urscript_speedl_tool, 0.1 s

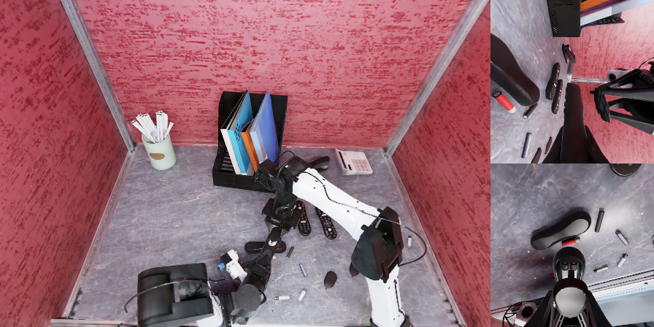R 107 759 377, -8 98 -19, 89 -1 -46, 33. L 77 801 316, 46 13 88, 6 -99 12, 20. Camera 910, 1 76 65, 100 -1 0

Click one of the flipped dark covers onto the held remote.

speedl(in_tool([0.002, -0.004, 0.009, 0.02, 0.02, -0.02]), a=5) # right
rq_move(255) # right
speedl(in_tool([0.000, 0.000, 0.000, 0.00, 0.00, 0.00]), a=5) # left
rq_move(255) # left
